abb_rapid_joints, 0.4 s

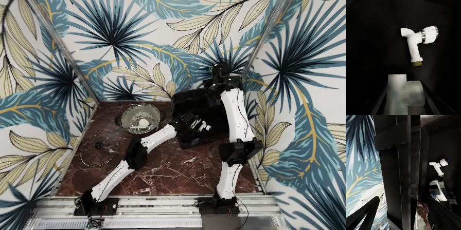R joints 5 116 140 -74 5 81, 493 -272 316, 62 0 -78, -76 -22 -61, 92. L joints -51 159 150 -42 -1 1, 430 -211 37, 40 -47 -78, -77 -63 -2, 57. Camera -39 -63 796, 62 -2 -78, -1 -100 1
T_ROB_R: MoveAbsJ [5.4,116.2,140.2,-74.3,4.6,80.6], vmax, fine, tool0;
T_ROB_R: g_MoveTo 92.5;
T_ROB_L: MoveAbsJ [-51.0,159.3,149.7,-41.5,-0.5,0.6], vmax, fine, tool0;
T_ROB_L: g_MoveTo 56.9;

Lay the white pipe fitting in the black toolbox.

T_ROB_R: g_MoveTo 92.8;
T_ROB_L: MoveAbsJ [-51.1,160.0,149.0,-39.4,-0.8,0.7], vmax, fine, tool0;
T_ROB_L: g_MoveTo 15.6;
